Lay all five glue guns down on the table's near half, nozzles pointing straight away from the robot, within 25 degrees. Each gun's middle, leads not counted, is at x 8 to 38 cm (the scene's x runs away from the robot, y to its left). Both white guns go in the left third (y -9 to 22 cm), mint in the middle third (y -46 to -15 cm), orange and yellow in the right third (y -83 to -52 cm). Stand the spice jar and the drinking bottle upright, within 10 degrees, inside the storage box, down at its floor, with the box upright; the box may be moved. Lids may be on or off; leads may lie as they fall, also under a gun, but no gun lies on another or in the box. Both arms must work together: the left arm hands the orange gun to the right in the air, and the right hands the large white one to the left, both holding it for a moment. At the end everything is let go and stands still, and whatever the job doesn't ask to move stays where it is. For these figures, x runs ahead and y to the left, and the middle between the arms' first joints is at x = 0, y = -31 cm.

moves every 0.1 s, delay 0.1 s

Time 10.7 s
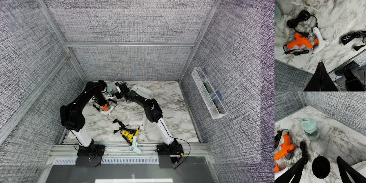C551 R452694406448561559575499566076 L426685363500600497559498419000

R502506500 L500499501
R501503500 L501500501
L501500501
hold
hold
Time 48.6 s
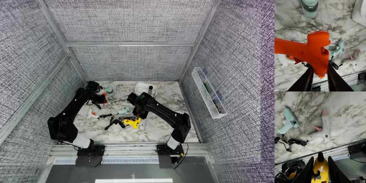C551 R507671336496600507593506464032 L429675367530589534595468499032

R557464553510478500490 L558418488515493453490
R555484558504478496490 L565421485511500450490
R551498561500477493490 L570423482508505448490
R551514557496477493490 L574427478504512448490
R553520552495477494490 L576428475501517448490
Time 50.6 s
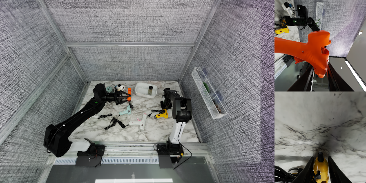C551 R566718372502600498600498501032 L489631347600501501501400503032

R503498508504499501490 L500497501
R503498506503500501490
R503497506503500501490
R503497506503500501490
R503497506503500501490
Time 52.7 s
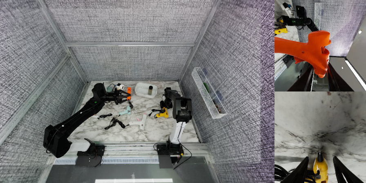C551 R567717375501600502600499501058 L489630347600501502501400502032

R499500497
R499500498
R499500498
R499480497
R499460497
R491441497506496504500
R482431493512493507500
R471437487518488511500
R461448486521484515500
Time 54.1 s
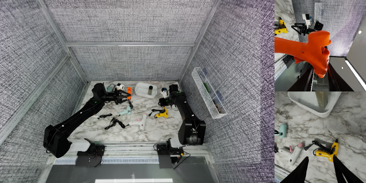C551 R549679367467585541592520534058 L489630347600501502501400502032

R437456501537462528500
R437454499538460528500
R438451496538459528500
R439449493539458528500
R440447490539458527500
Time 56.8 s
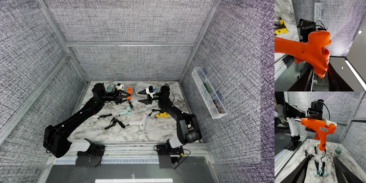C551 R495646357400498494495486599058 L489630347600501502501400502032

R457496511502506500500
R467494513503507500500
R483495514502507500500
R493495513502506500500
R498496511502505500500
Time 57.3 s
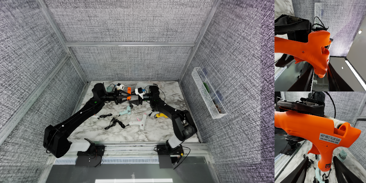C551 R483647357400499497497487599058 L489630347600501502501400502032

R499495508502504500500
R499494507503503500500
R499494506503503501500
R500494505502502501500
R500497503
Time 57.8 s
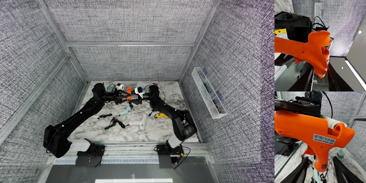C551 R482646359400499499500486599058 L489630347600501502501400502032

R500497502
R500498501
hold
hold
hold
R500499500501500500460
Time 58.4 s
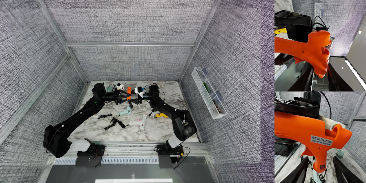C551 R482645359400498500500485599049 L489630347600501502501400502032

R500499500501500500460
R500500500501500500461
R501500501500500500474
R501500500500500500474
R501500500500500500474
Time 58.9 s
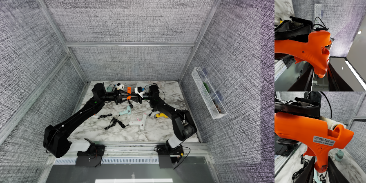C551 R482645359400498499500485599027 L489630348600501503501400502032

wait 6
L500500499500501500527
L500500499500501500527
L500500499500501500524
L500502501
L501504503
L501505503
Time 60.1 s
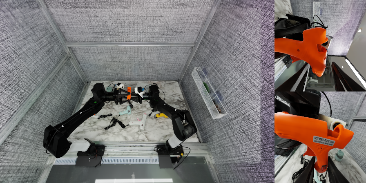C551 R482645359400498499500485599027 L488629347600500501500400500058

L501504503
L501504503
L501504503
L480505503
L459505503
R521501500498501499490 L443517514506490503500
R541501499496502498490 L440529520514482506500
R554505495483508494490 L451544530521475512509
R556503488472513490490 L459553540525471517509
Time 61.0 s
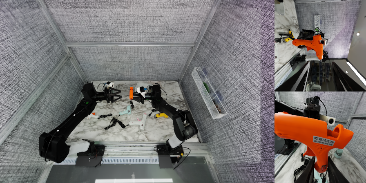C551 R492648362400501505505491599027 L469632354598502519504401489062

R545505480463515488490 L462558549528468522509
R538513479456518487490 L460560554529465527505
R534522483451522487490 L457559556529465532508
R535524487450526487490 L455559558528466536506
R536522487450528487490 L452561561525468541508
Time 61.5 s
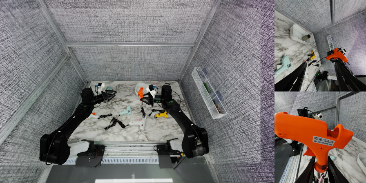C551 R509649357407525526534537587027 L453653375576519562547418467077

R537519485452530488490 L450562561522469545505
R538517484453532489490 L447560561519471548508
R538518482454534489490 L445559559517473551506
R538516481456536490490 L445558558513477551506
R539516481458537490490 L445553559510480550500
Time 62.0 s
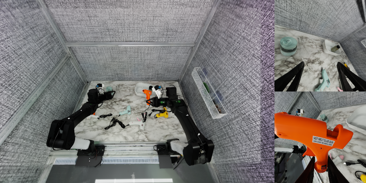C551 R520654354424553537565562544027 L437677394541539582588458477087

R540515480459539490490 L449542555508484543500
R541515480460540490490 L453535549507486536500
R541515480462542490490 L466519531506491524500
R541516481463543489490 L479507517505494514500
R541518481464545489490 L488497507505497508500
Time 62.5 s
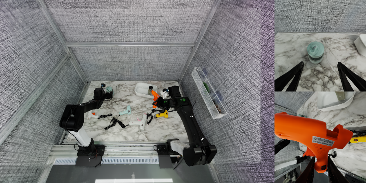C551 R534659350451579538579558481027 L423692409512548587599496488088

R542517481466546489490 L492494506504498504500
R544518479468547488490 L494497504503499503500
R546519479469547487490 L495498503502499502500
R550524478470548486490 L496500502
R553527477471548485490 L497501501
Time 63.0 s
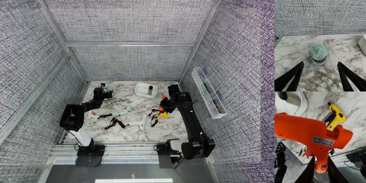C551 R549666346481596522559529425027 L422690410510545589599500489088

R558536476474544486490 L499503501
R560545476476540487490 L499503500
R557555477482528490490 L500504500
R553562481486516492490 L500502499
R549561488493507495490
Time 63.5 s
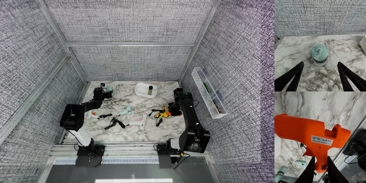C551 R571684340498600500519501402027 L421690410509545589599500489088

R547559494498501496490
R541557498500497497490
R535555499501495497490
R523546502501494497490
R514539502501495497490
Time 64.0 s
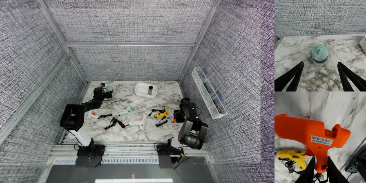C551 R585707337499600498515498401027 L421690410509545589599500489088

R507532502501496497490
R505530500500497498490
R503521498
R502512497
R502504496
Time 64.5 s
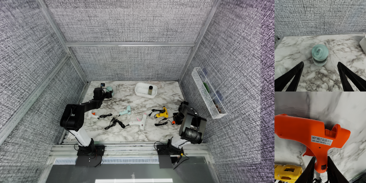C551 R587717339500600500518500402027 L421690410509545589599500489088

R501503493
R499503491497500499490
R499503490496500500490
R499502490496500500490
R500500493
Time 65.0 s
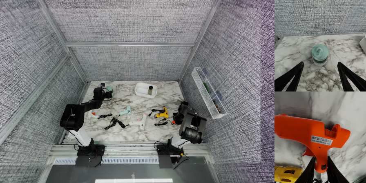C551 R587718339501600501519501402027 L421690410509545589599500489088

R499500493
R499500494
R499500496
R499500497
R499500498
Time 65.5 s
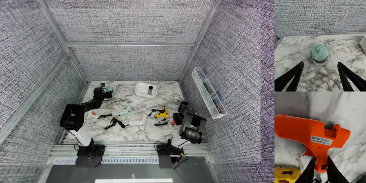C551 R587718338502600499519499402027 L421690410509545589599500489088

R499500498
R499500498
R499500498
R499500498
R499500498
R499500498
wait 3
L502510511
L503521522
L504525534
L505521542
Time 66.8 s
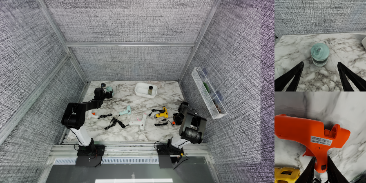C551 R587718338502600498519498402027 L422698414509549587599500489088

L505507539505500500500
L505498535506500500500
L503494523506500500500
L502495514504500500500
L502496508503500500500
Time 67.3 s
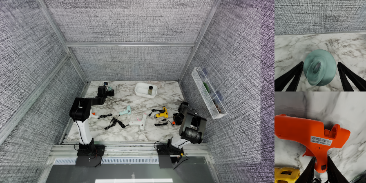C551 R587718338502600498519498402026 L422701423509547588599500489088

L502496508503500500500
L502496508503500500500
L502496507503500500500
L502497506
L501498504
L501499502
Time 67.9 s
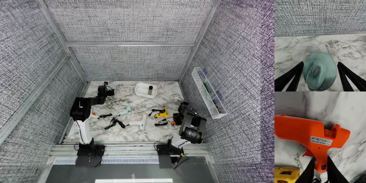C551 R587718338502600498519498402026 L423700425509546589599500489088

hold
hold
hold
hold
hold
R500500501501500500527 L500501500500500500460
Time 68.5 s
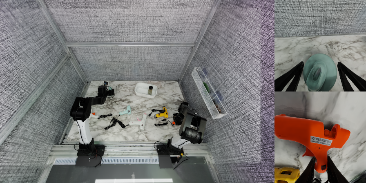C551 R587718338501600498519498402026 L422700425509545589599501490088

R500500501501500500527 L500501500500500500460
R500500501501500500523 L500501500500500500460
R502498505 L500501500500500500460
R503498506503500499500 L500501500500500500460
R503498506 L500501500500500500460
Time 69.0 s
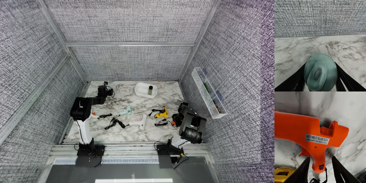C551 R586718336500600497519497402052 L422700425509545589599501490061

R503498506
R503499505
R503479505
R502459504
R493440505501495499500 L500483499
R483433501499491500500 L500464499
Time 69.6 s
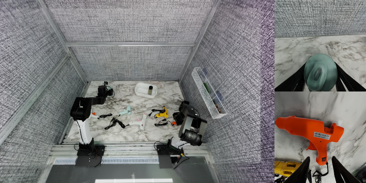C551 R588708340503600503519502402052 L422700425509544589599501490061

R466444495495484501500 L502444499
R454457492492478502500 L504425499
R438472493491468501507 L523420500503504499490
R429481497492461500507 L542428500503508499490
R422489501494457499509 L565457497500513499490
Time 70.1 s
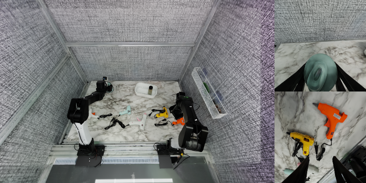C551 R569690343502600503550502414058 L427680428511543589599501488061

R423493505496458499506 L577481495498515500490
R425500509496461498509 L578494496497515500490
R425504512496463498506 L577501500497515500490
R425512512497466498507 L575504502497514500490
R426517514499469498500 L575501501498513500490
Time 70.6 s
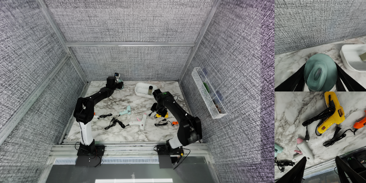C551 R535689346501600501588499453071 L460677429529545585594501467061

R436527513500475499500 L576497501499513500490
R445533514501480499500 L577494501500513500490
R466525511501489500500 L577494501500512499490
R481513510502494500500 L575496501499511500490
R491503509502497501500 L571499500498510500490
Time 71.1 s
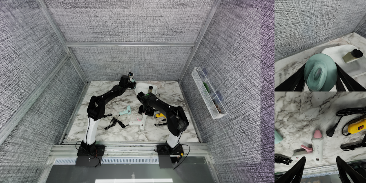C551 R517699348502600500597498476073 L497677432545543578586501449061

R494501507 L567500500497510501490
R495502505 L541502497497506501490
R496503503 L517503496496503502490
R497503502 L499505493495501503490
R498503501 L494498499
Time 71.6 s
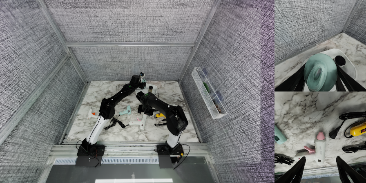C551 R516699350501600501597499477073 L513679431551545573582501442061

R499502500 L494494501
L495492502
L497491502
L498491501
L500495500
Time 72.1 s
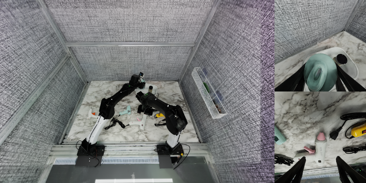C551 R515699350502600501597499477073 L511678432550546574582501443061

L501498499
L501498499
L501498499
L501498499
L501498499
L501498499
L501498499
L501498499
L501498499
L501498499
L501498499
L501498499
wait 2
R501515499500502499500 L501513500
R501530498500503499500 L501527501
R502543497500503499500 L501541502
R501548499500503500500 L502540503
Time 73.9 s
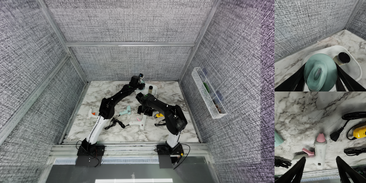C551 R516706348503600500597497477073 L511688431549549572582501443061

R498540504502503501500 L504529505504500497490
R496531507503502502500 L504525506504500497490
R495517507503502502500 L504527505503500498490
R497509505502502502500 L503532504
R499504502 L502532502
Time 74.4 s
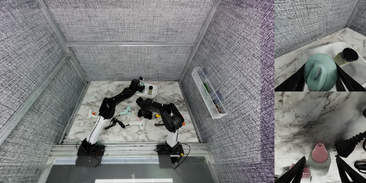C551 R516717349502600501597498476073 L511692432551544574582501443061

R500504499 L501530501
R502504498 L501525501
R502504497 L500521501
R502503497 L500521501
R501502498 L500522500
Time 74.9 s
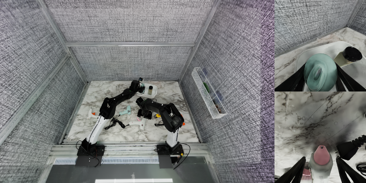C551 R516717349502600502597498475073 L512695433551543575582501443061

L500521500
L499517499
L499508500
L499503499
L499503499
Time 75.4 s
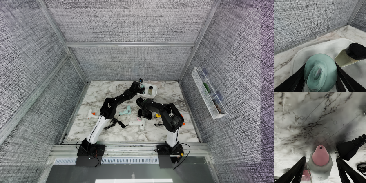C551 R516717349502600501597498475073 L512699433551544574582501443061

L499504499
L499503499
L500503499
L500503499
L499503499
L499503499
L499503499
L499503499
L499503499
L499503499
L500503499
L499503499
L499503499
L499503499
R500500500500500500460 L499503499499500500527
R500500500500500500460 L499503499499500500527
R500500500500500500460 L500502499499500500524
R501500500500500499460 L502494502
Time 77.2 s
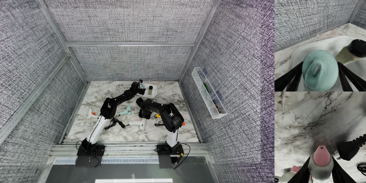C551 R516718349502600501597498475042 L511702432550547573582501443087

R501500500500500499460 L502490503
R501500500500500500460 L502490503
L502491502
L503491502
L502491503
L494478491
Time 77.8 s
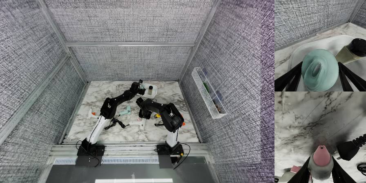C551 R516718349502600501597498475042 L511701432550546573582501443087

L486467480
R500482500 L476454464501502498500
R500464500 L471436457502504494500
R497442500503493504490 L468427451505510486500
R492423503508486510490 L466426449506515479500
